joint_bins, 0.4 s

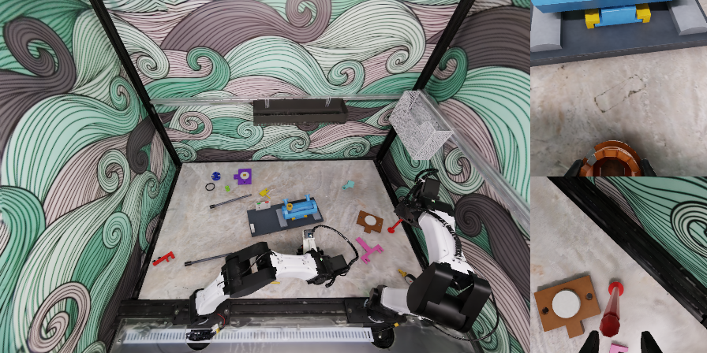R joints -24 77 63 -47 11 19, 286 -468 172, 36 -36 -86, -72 -70 -1, 30. L joints -76 125 84 -38 -48 -76, 217 -86 34, 74 5 -67, 8 -100 1, 41. Camera -114 61 905, 64 1 -77, -1 -100 -2

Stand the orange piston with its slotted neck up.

128 128 128 128 128 128 80 128 128 130 127 127 128 177
